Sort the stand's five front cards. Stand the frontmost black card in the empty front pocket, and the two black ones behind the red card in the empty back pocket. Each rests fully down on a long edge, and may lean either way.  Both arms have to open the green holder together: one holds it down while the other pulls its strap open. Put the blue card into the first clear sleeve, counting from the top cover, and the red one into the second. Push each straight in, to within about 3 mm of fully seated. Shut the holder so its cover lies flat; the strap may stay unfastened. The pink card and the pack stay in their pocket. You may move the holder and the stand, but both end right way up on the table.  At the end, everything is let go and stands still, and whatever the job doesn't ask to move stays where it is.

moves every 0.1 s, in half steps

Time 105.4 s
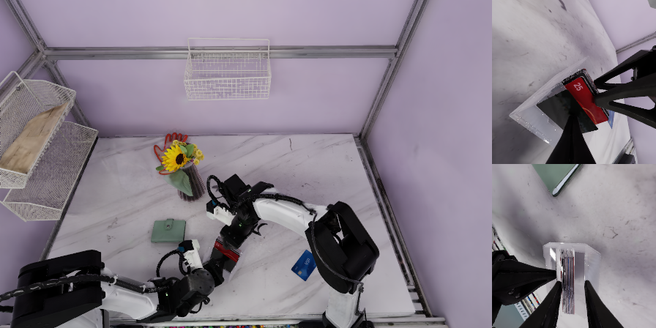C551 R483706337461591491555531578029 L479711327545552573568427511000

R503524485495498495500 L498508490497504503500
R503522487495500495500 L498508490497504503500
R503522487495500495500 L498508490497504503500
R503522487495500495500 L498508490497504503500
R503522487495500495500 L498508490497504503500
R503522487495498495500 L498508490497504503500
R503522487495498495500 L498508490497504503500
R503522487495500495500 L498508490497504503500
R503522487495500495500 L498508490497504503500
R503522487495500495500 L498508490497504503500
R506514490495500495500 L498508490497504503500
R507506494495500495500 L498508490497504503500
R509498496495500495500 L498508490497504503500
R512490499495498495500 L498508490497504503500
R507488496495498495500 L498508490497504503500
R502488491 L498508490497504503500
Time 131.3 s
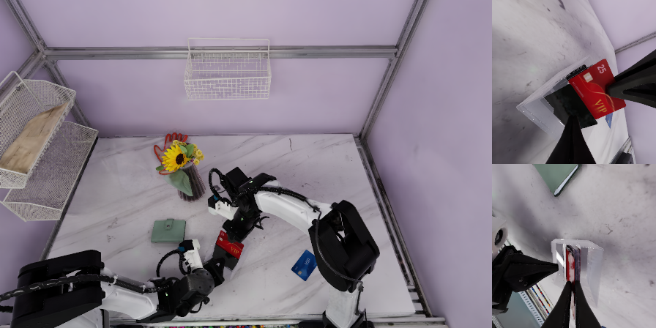C551 R485701338462592488555533577003 L479711327546552572567426511000

R492502490 L494512491497502505500
R492502490 L494512491497502505500
R492502490 L494512491497502505500
R492502490 L494512491497502505500
R492502490 L494512491497502505500
R492504490 L494512491497502505500
R492502490 L494512491497502505500
R492502490 L494512491497502505500
R492502490 L494512491497502505500
R492502490 L494512491495502505500
R492504490 L494512491497502505500
R492502490 L496512491497502505500
R494492493 L496512491497502505500
R495482497 L494512491497502505500
R498470500 L494512491497502505500
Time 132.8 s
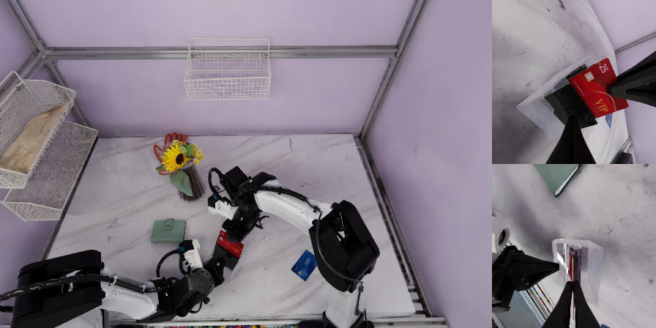C551 R485700338463592488555533577002 L479711327546552572567426511000

R501462504 L494512491495502505500
R503456503 L494512491495502505500
R505454505 L494512489495502505500
R504462501 L494512489497502505500
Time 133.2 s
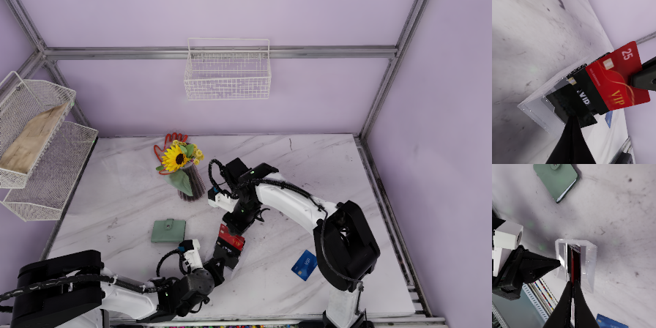C551 R487694341464593490556530577001 L479711327546552572567426511000

R502472498 L494512491497504507500
R496486482491496504500 L494512491497504507500
R473488453482490512500 L494512489497504507500
R461488441479488515500 L494512491497504505500
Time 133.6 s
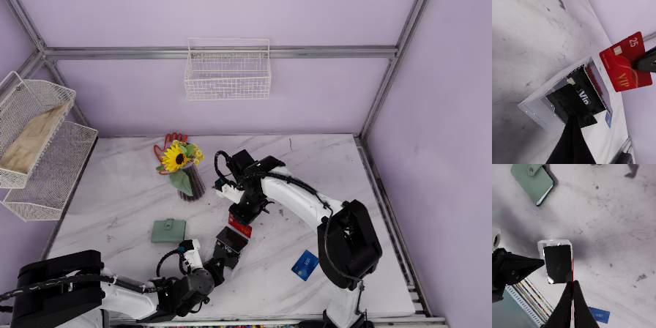C551 R492692348470595499561520577000 L479711327546552572567426511000

R458488438477486517500 L494512491497502505500
R456488438478486519500 L494512489497504507500
R454488438476486520500 L494512491497504507500
R455488442478488519500 L494512491497504505500
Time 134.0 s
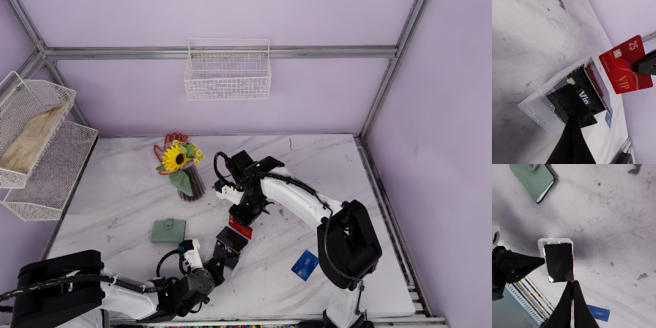C551 R492693346471596497560521577000 L479711327546552572567426511000

R458488450480490521500 L494512491497504505500
R468488464482494520500 L494512489497504507500
R476488476485498517500 L494512489497504507500
R482490481488498513500 L494512491497504505500
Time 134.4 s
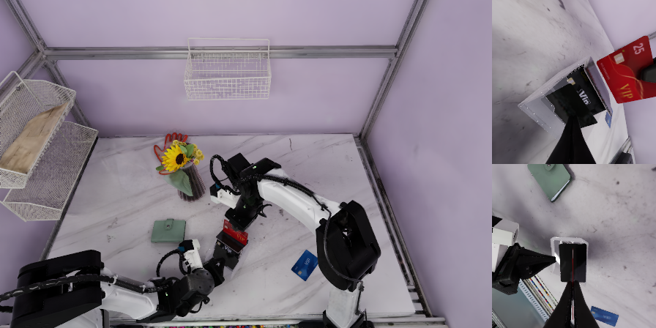C551 R488692342466594491556528578000 L479711327546552572567426511000

R485492489492500510500 L494512491497504505500
R490494494495500507500 L494512491497504505500
R493496497 L494512489497504507500
L494512489497504507500
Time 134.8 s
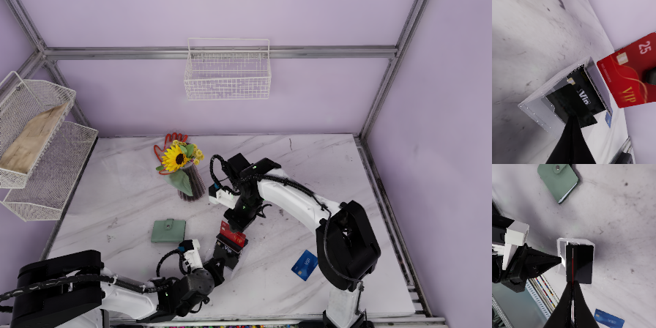C551 R487691341463592488555532577000 L479711327546552572567426511000

L494512491497502505500
L494512491497502505500
L494512491497502507500
R517486492 L494512491497504507500
R531472483 L494512491497504505500
R556468492510496498500 L494512489497504507500
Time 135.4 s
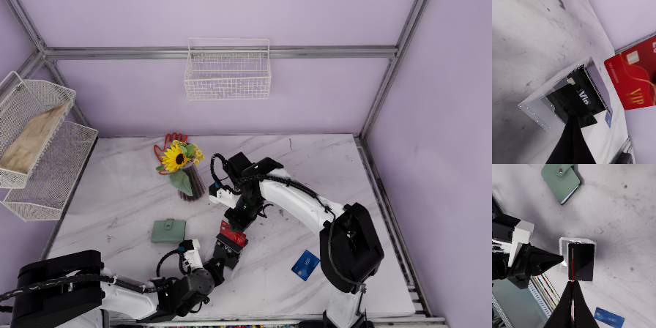C551 R488688340461592489554532578000 L479711327546552572567426511000

R576474502515494495500 L494512489497504507500
R591496521520490489500 L494512491497502505500
R595514535525486484500 L494512491497502505500
R586522539527482482500 L494512491497504507500
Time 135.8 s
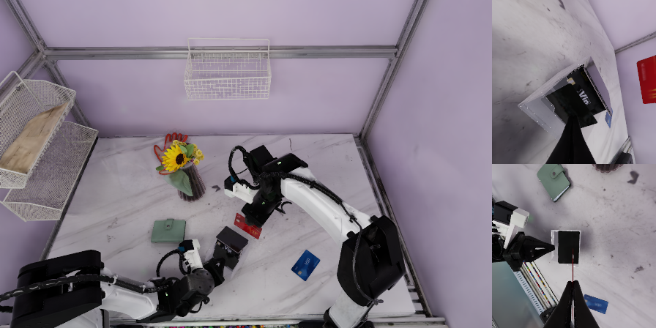C551 R500683343462593498553523581000 L479711327546552572567426511000

R585522545529480482500 L494512491497504505500
R585518551533478483500 L494512491497502505500
R583516552533480485500 L494512489497504507500
R583514552535480484500 L494512491497504507500
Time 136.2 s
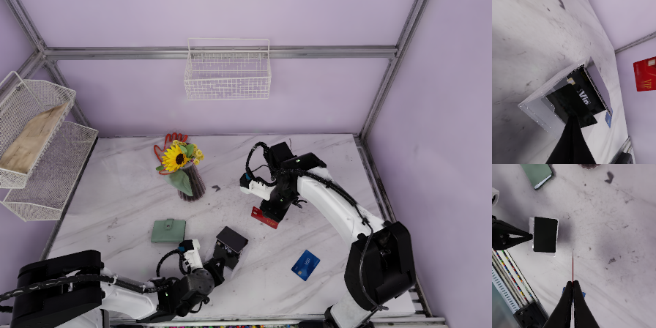C551 R512684350467594509548509587000 L479711327546552572567426511000

R583512554535480484500 L494512491497504505500
R579512552533480485500 L494512491497502505500
R579514554533480485500 L494512491497504505500
R581518554535478484500 L494512491497504507500
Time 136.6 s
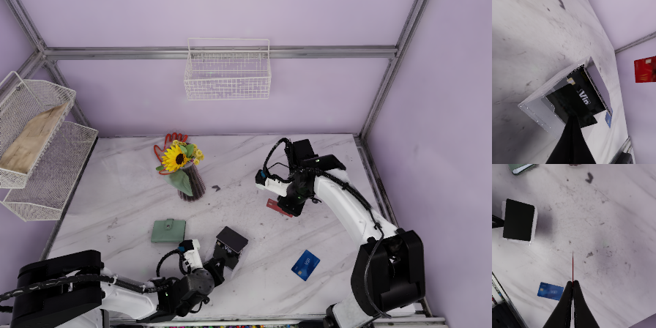C551 R524684357470593521542493590000 L479711327546552572567426511000

R577518551533480485500 L494512491497504507500
R578524551535480484500 L494512491497502507500
R579528552537478484500 L494512491497502505500
R576530547535480484500 L494512491497504505500
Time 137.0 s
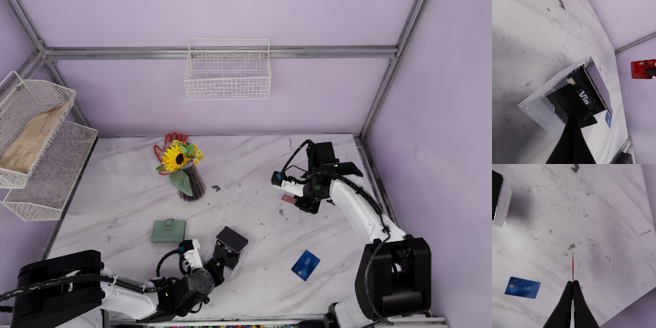C551 R537687364473590533536478591000 L479711327546552572567426511000

R574530549536478486500 L494512491497504505500
R570530550538478488500 L494512489497504507500
R568528549537478490500 L494512489497504507500
R568528549539478490500 L494512491497502507500
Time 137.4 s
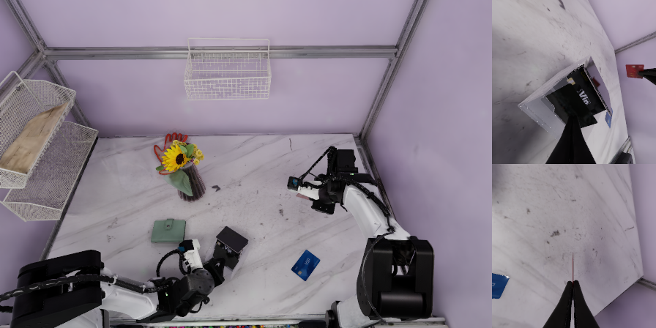C551 R549691369475586544529463588000 L479711327546552572567426511000

R569526553541476489500 L494512491497502507500
R566530549538478488500 L494512491497502505500
R568536549536476488500 L494512491497502505500
R568544551534476488500 L494512491497504507500
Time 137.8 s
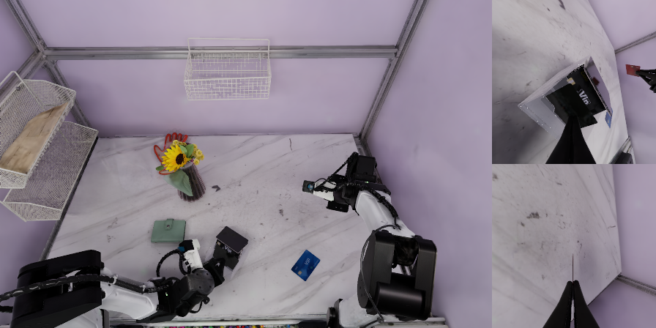C551 R560693376475578558520446582000 L479711327546552572567426511000

R565546547532478489500 L494512491497504507500
R565548545536478488500 L494512491497504505500
R563546544540476487500 L494512491497504505500
R551542536535478490500 L494512491497504505500
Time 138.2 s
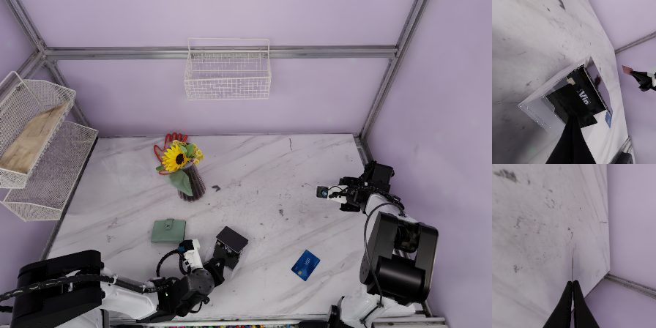C551 R572699382473569567512433574000 L479711327546552572567426511000

R535550529538478488500 L494512491497502507500
R517554521540476487500 L494512491497502505500
R507550513532480489500 L494512491497504507500
R506546511530484489500 L494512491497504507500
